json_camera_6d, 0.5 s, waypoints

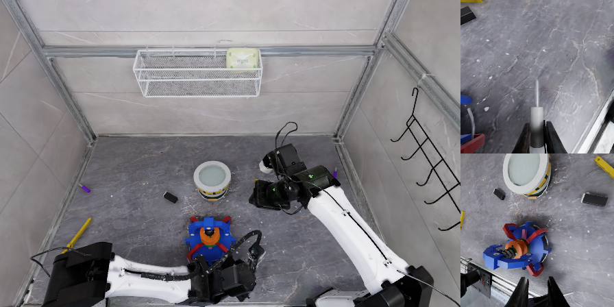R 75 137 752, -45 34 82, 89 21 40, 21. L 60 348 777, 54 12 83, 66 55 -51, 12. Camera 885, 0 -65 -76
{"right": {"position": [0.075, 0.137, 0.752], "rotation": [0.040, -0.917, 0.397, 0.891, 0.213, 0.402], "gripper": 0.021}, "left": {"position": [0.060, 0.348, 0.777], "rotation": [0.519, -0.828, -0.213, 0.664, 0.547, -0.510], "gripper": 0.012}}

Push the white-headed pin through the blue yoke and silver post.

{"right": {"position": [-0.004, 0.158, 0.747], "rotation": [0.019, -0.828, 0.561, 0.905, 0.253, 0.342], "gripper": 0.007}, "left": {"position": [0.021, 0.326, 0.753], "rotation": [0.255, -0.957, -0.141, 0.817, 0.291, -0.497], "gripper": 0.000}}
